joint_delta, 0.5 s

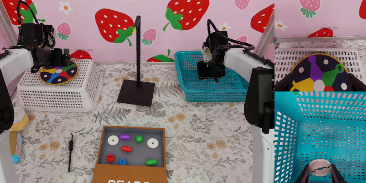R joints 3 130 109 -38 0 -1, 564 -278 95, 52 3 -85, 6 -100 1, 39. L joints 4 120 99 -19 5 5, 583 331 171, 77 -3 -64, -5 -100 0, 94. Camera -119 0 714, 69 1 -73, 1 -100 0

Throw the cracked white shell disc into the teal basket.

R499517505545502509494 L500500500500500500501
